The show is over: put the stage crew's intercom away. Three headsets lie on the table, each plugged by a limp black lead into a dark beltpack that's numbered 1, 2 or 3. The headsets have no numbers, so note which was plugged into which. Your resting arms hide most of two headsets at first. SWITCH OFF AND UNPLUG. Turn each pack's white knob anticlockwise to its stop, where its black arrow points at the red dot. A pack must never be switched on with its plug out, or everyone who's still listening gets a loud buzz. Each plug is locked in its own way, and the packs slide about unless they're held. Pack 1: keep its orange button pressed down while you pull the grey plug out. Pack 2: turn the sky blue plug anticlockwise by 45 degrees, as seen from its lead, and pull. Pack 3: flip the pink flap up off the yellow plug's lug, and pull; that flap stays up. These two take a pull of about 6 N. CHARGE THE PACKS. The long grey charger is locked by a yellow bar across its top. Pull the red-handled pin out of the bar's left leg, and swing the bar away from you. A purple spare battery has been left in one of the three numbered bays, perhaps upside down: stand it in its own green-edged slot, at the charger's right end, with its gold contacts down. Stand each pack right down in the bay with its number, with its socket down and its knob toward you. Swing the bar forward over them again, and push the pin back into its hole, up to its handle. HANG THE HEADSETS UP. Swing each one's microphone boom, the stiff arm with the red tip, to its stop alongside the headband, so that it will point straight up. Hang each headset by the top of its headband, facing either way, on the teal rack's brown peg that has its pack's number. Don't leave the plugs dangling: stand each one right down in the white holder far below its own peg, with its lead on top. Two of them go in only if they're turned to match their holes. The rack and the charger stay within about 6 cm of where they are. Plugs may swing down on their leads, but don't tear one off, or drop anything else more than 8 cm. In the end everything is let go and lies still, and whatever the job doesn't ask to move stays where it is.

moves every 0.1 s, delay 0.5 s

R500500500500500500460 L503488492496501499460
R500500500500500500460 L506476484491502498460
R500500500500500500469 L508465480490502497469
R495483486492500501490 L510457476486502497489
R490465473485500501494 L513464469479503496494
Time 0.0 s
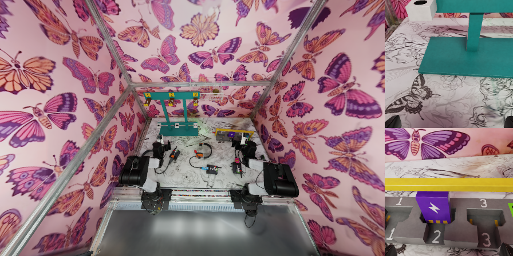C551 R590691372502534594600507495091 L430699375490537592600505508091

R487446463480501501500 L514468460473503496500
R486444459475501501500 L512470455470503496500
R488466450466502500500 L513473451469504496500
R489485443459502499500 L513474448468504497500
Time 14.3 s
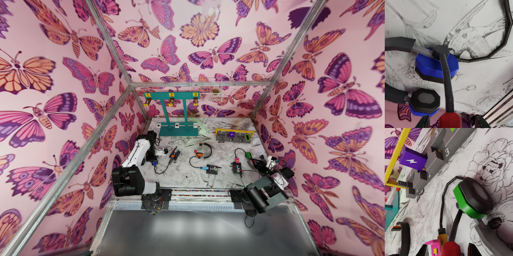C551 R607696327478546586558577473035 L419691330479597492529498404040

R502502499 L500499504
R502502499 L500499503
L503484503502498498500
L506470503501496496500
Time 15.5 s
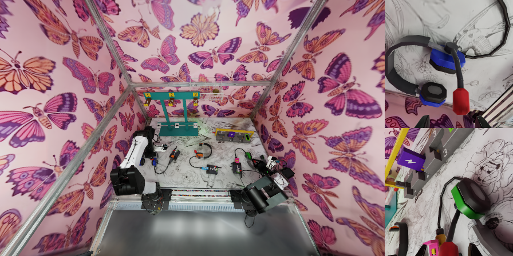C551 R607696327480547586559576472035 L419683332489599492537497407040

L509499496505482477500
L510500496506482477500
L510500495507482478500
L510499497509482479500
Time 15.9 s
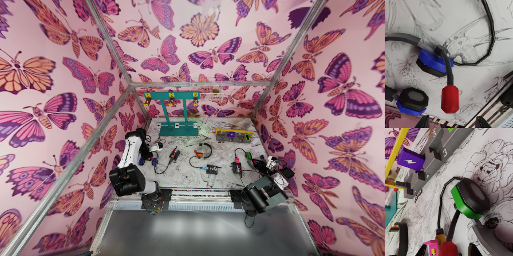C551 R607696327480547586559576472035 L417683330506600492552490415040

L509497499511482480500
R502493490495499501500 L508495501514481481500
R505486480489498502500 L506494503515481482500
R502486485482495503500 L505494504516481483500
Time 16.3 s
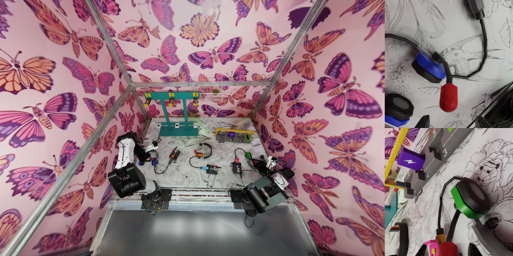C551 R607696327479547586558576472035 L417685328527596499566481427040

R490494492477492505500 L505493505517482484500
R481502497473491506500 L505493505517482485500
R483505497471494506500 L504492505518482486500
R490503497469498503500 L503492505519481486500
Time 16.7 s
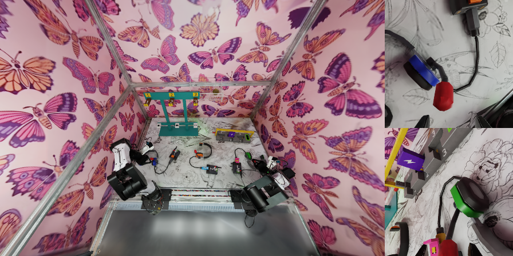C551 R610693325481550584558575469035 L416686326542590514576473441040

R494502498469501500500 L502492505520481487500
R495502498469503496500 L501492506521481488500
R497503497470505494500 L500491507521481489500
R498502497471507491500 L502494511521482491500
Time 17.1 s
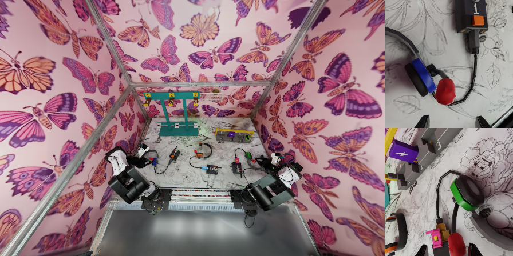C551 R610689326473566570562568461035 L416686325550580533583467454040

R501501497472508488500 L503496516520483492500
R502501496478509488500 L505498519516489495500
R504502494483509489500 L503497519512492497500
R505504492487509491500 L501496518508496498500
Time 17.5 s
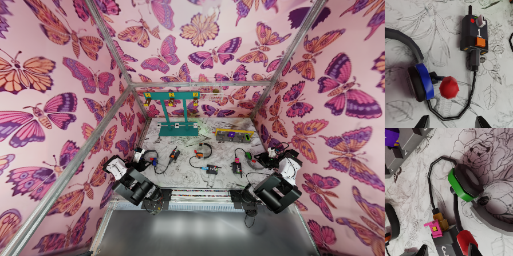C551 R608687329473583549567553448035 L416687324550568554587462468040

R504503494490507493500 L502496516506497498500
R503501497492506494500 L503496514505498498500
R503501498493505494500 L504498512505498498500
R502500499494505494500 L505498512505498498500
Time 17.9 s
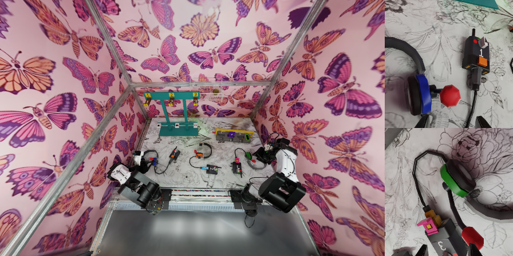C551 R607686331484593532571533438035 L417690326545558568588461475040

R502500499495504495500 L504497510505499498500
R502501499496504496500 L502495508504499499500
R502501499497503498500 L501493506504499499500
R501502498497503498500 L502493505504499499500
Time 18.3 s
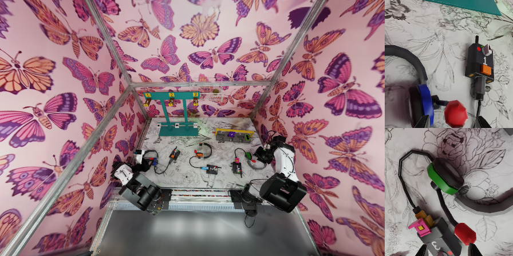C551 R607686330491597524570523433035 L419691330545556569589461475040

R501501499498503499500 L503493504504500499500
R500501499498502499500 L503494503504500499500
L503495502503500498500
L502497502
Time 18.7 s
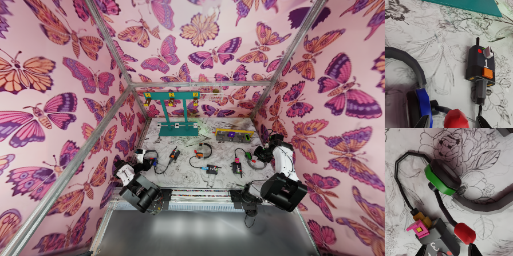C551 R608686330494597522570520432035 L419692331544556570589460476040

L501498501
hold
hold
hold
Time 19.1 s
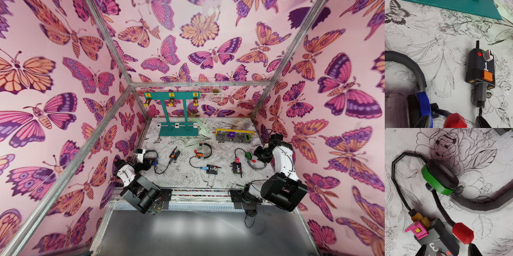C551 R608686330495598521569519430035 L419691332544555571589461475040

hold
R500500500500500500465 L500501500500500500467
R500500500500500500465 L500501500500500500467
R500500500501500500485 L500500500500500500483
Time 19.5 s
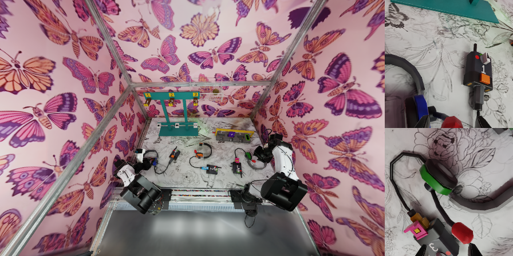C551 R608687330495598520569518430035 L420690332545553572588460475040

L500500500500500501491
L500500500500500501491
L500500500500500501491
hold
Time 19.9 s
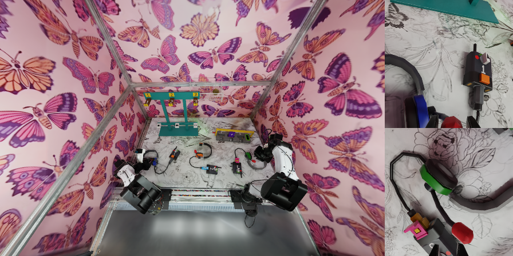C551 R608687330495598520569518430000 L420690332545553572588459475017

hold
hold
hold
L499500506492500500490
L498501512484500500490
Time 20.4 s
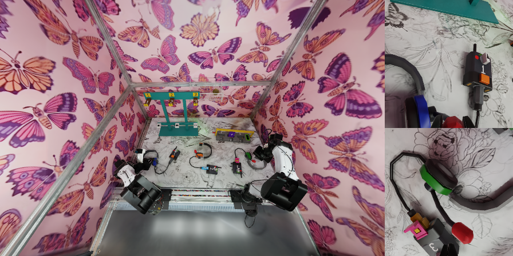C551 R608687330495598520569518430000 L420690332545553572588459475017

L497501517476499500490
L492503519472496501490
L489506518471494501490
L489508516470493501490
R500514497 L489510514469493501490
R501528494 L489510513468494502490
R502536487 L490512512468494502490
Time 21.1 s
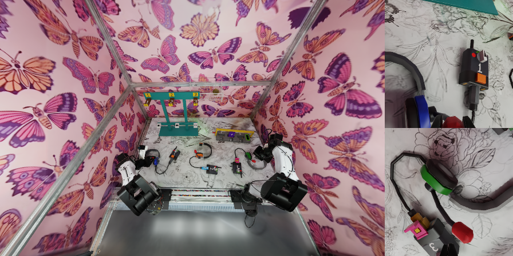C551 R608686330495598521569518430000 L422689337548564560587456477017

R505532486 L491513509470495502490
R506519493504499498500 L493511502476495502490
R506516497504498498500 L493511499478496502490
R505515499503497498500 L493511499479496502490
